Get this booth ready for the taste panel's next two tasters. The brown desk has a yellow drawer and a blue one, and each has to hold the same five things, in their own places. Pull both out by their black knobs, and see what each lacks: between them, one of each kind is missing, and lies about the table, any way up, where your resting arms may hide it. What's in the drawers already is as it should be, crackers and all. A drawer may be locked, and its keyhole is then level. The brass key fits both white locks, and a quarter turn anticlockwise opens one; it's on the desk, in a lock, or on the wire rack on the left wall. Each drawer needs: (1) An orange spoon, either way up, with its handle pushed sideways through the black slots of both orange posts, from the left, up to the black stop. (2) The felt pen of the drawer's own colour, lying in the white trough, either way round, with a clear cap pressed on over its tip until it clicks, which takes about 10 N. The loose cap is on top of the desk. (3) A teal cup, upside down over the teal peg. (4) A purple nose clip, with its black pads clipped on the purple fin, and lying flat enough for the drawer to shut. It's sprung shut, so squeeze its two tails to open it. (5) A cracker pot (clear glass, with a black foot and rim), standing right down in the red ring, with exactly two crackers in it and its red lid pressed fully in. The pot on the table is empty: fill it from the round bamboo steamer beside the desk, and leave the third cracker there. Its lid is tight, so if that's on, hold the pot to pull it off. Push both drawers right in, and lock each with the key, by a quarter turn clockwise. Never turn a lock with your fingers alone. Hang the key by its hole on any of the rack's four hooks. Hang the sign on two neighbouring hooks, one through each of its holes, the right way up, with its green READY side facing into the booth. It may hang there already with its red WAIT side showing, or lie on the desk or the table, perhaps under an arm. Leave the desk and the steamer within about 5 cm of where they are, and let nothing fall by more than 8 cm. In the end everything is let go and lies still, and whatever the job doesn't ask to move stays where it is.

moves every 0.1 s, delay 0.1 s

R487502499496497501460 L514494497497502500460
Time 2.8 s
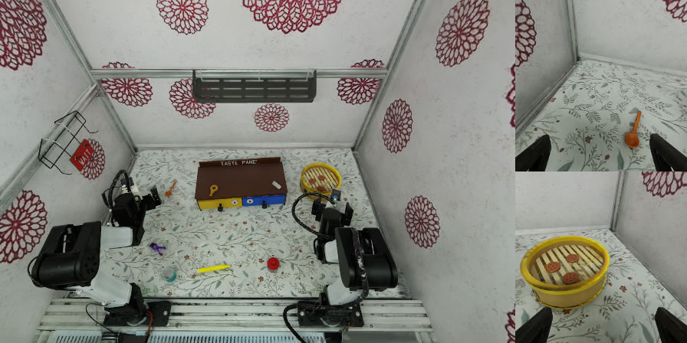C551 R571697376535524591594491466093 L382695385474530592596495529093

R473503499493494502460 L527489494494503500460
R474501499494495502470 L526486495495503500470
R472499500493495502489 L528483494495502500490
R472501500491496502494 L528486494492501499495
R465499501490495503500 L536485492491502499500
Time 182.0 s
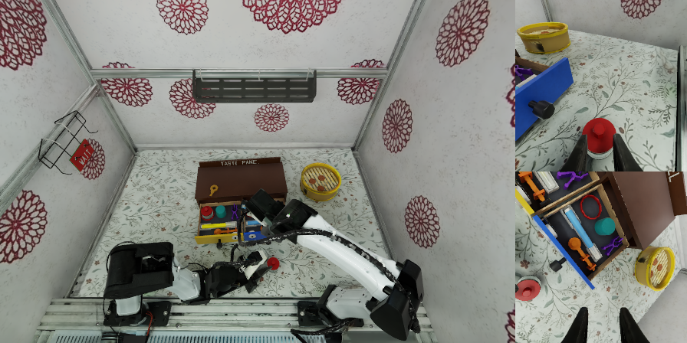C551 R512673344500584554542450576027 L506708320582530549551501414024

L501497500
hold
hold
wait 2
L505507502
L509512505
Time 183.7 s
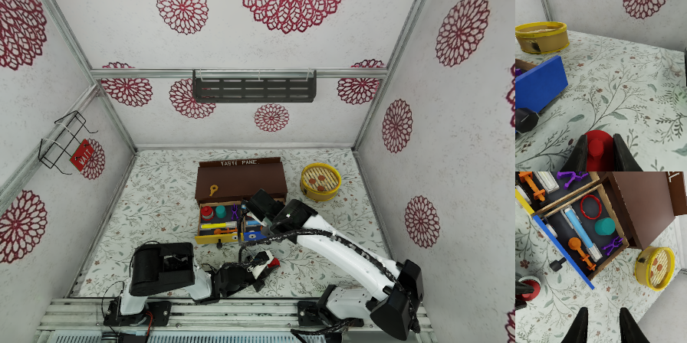C551 R512673344500584554542450576027 L512714322582528550552500415024

L501503503
L499501503
L499501503
L499501503
L499501502
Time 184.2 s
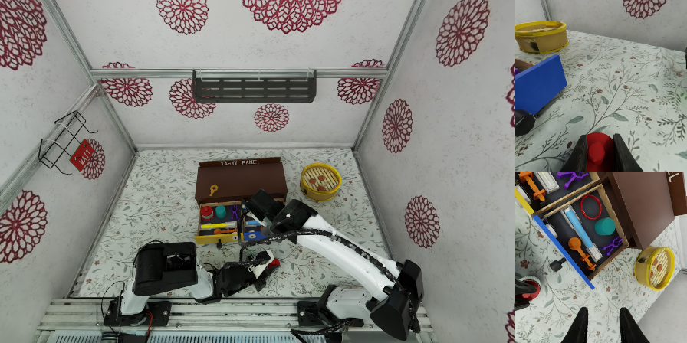C551 R512673344500584554542450576027 L513714323582528550552500415024

hold
hold
hold
hold
hold
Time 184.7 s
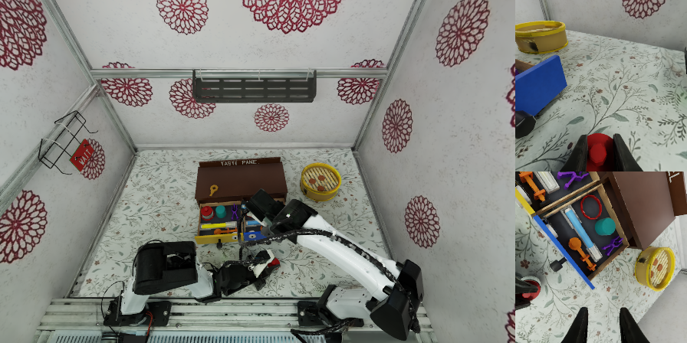C551 R512673343500584554542450576027 L513714323583528549551500414024

hold
hold
L499501500500500501476
L499501500500500501476
L500502500500500501487
L499502500500500501487
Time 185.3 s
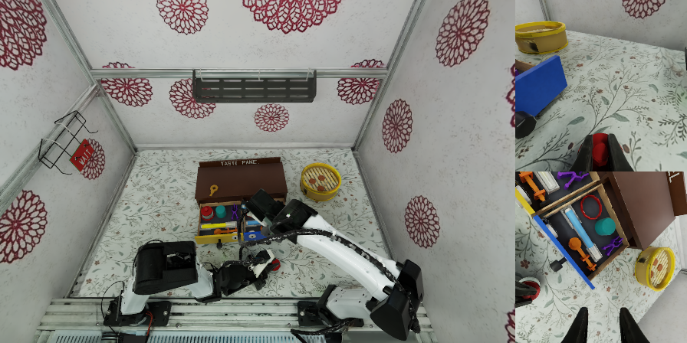C551 R512673343500584554542450576027 L513714323582528549551500414014

L500502500500500501487
L499487500
L498472500
L498470500
L489462501500505499490
L478465502500510499490
L469467503500514501490
L468465501501518500490
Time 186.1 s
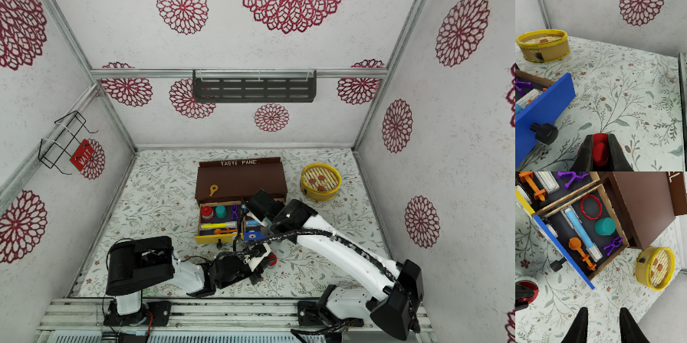C551 R512673343500584554542450576027 L508705325584529546548501412014

L470465495501521499490
L470469491501523500490
L469473489500525501490
L468474488500526501490
L467477486499526502490
